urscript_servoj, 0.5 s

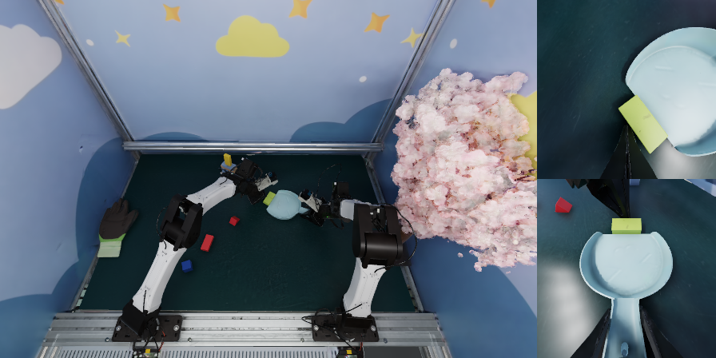R joints -4 113 62 -15 -42 -57, 405 -217 29, 34 65 -68, 88 -47 -2, 32. L joints -30 147 122 -33 18 30, 495 -49 17, 26 -52 -82, -91 -42 -2, 0. Camera -87 -57 894, 61 -1 -79, 0 -100 1
servoj([-0.0633, 1.9674, 1.0763, -0.2546, -0.7363, -0.9918]) # right
rq_move(170) # right
servoj([-0.5286, 2.5726, 2.1238, -0.5821, 0.3211, 0.5191]) # left
rq_move(255) # left

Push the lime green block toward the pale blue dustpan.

servoj([-0.0574, 1.9668, 1.0856, -0.2720, -0.7312, -0.9933]) # right
rq_move(255) # right
servoj([-0.5437, 2.5352, 2.2091, -0.7151, 0.3935, 0.5715]) # left
